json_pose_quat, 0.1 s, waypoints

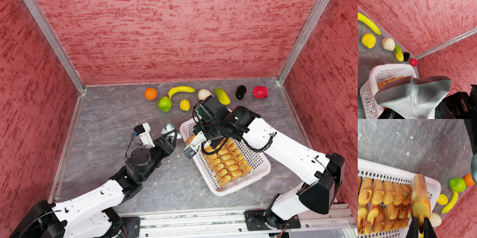R 268 -38 210, 32 34 -88, 60 64 47, 5. L 276 63 223, 82 -57 -8, -21 -44 87, 41. Camera -107 44 890, 56 -1 -83, -5 -100 -2
{"right": {"position": [0.268, -0.038, 0.210], "rotation": [0.091, 0.358, 0.902, 0.223], "gripper": 0.005}, "left": {"position": [0.276, 0.063, 0.223], "rotation": [0.503, 0.716, 0.171, 0.453], "gripper": 0.041}}

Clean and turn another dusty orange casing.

{"right": {"position": [0.261, -0.021, 0.224], "rotation": [0.098, 0.326, 0.903, 0.264], "gripper": 0.000}, "left": {"rotation": [0.503, 0.714, 0.173, 0.456], "gripper": 0.031}}
